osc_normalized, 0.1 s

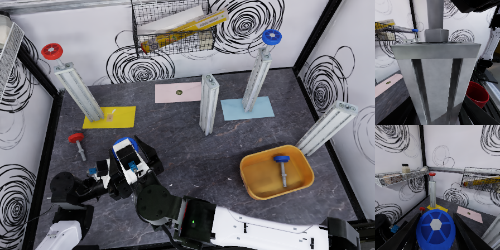R 236 153 382, 84 54 0, 54 -84 1, 58. L 235 147 230, 35 -94 2, -94 -35 -1, 61. Camera 15 4 865, 50 1 -87, -1 -100 -1

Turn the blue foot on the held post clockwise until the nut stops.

[-0.004, 0.012, 0.000, -0.004, 0.000, -0.015, 0.16, 0.000, 0.000, 0.000, 0.000, 0.000, 0.000, 0.16]
